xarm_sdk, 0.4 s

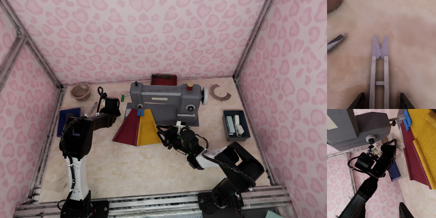R 309 -45 144, 65 74 -18, -27 1 -96, 40. L 533 238 14, 70 23 -68, 32 -95 1, 42. Camera -137 -36 998, 55 -4 -83, -7 -100 0
right.set_servo_cartesian([308.6, -45.4, 143.7, -100.4, 12.1, -43.8])
right.set_gripper_position(374)
left.set_servo_cartesian([533.2, 237.5, 13.8, 179.3, -47.2, 19.4])
left.set_gripper_position(392)

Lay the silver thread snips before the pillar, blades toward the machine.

right.set_servo_cartesian([308.6, -45.3, 143.8, -100.3, 12.1, -43.8])
right.set_gripper_position(384)
left.set_servo_cartesian([533.6, 236.9, 13.7, 179.3, -47.3, 19.1])
left.set_gripper_position(352)
